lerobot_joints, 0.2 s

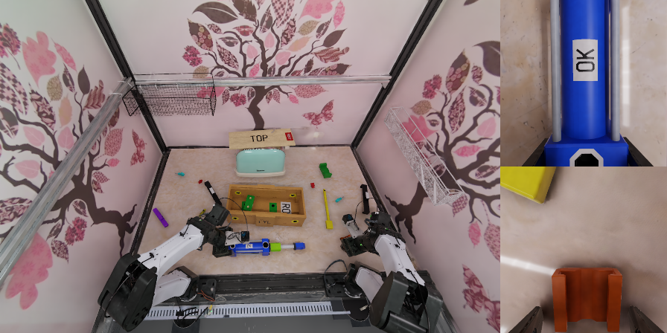R joints -27 55 22 -47 -10 -43, 147 -350 16, 24 6 -97, 27 -96 0, 71. L joints -31 67 32 -42 21 56, 144 148 45, 0 -42 -91, -100 0 0, 54. Camera -128 71 888, 64 -1 -77, -2 -100 -1
{"right_j1.pos": -27.4, "right_j2.pos": 54.9, "right_j3.pos": 21.8, "right_j4.pos": -46.6, "right_j5.pos": -9.7, "right_j6.pos": -42.8, "right_grip.pos": 77, "left_j1.pos": -31.0, "left_j2.pos": 67.5, "left_j3.pos": 32.1, "left_j4.pos": -41.7, "left_j5.pos": 21.3, "left_j6.pos": 55.8, "left_grip.pos": 59}

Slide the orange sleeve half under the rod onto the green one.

{"right_j1.pos": -26.7, "right_j2.pos": 54.4, "right_j3.pos": 21.4, "right_j4.pos": -45.4, "right_j5.pos": -9.6, "right_j6.pos": -41.8, "right_grip.pos": 78, "left_j1.pos": -31.0, "left_j2.pos": 67.5, "left_j3.pos": 32.1, "left_j4.pos": -41.7, "left_j5.pos": 21.3, "left_j6.pos": 55.8, "left_grip.pos": 47}
